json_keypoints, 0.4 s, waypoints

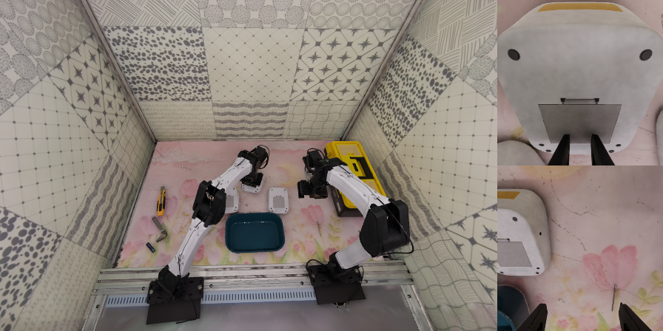R 287 -249 129, 9 0 -100, -10 -99 -1, 65. L 420 -18 42, 15 -6 -99, -39 -92 -1, 20. Camera -110 63 902, 60 -7 -80, -9 -100 2
{"right": {"points": [275.8, -248.7, 248.5, 291.5, -206.2, 129.5, 282.9, -291.1, 128.7]}, "left": {"points": [402.4, -10.8, 160.8, 412.4, -36.1, 42.2, 428.3, 1.0, 42.4]}}

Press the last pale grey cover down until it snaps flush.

{"right": {"points": [275.8, -248.7, 248.6, 291.5, -205.9, 129.5, 282.9, -291.5, 128.7]}, "left": {"points": [400.9, -9.9, 133.3, 404.9, -29.2, 13.3, 420.5, 7.2, 14.5]}}
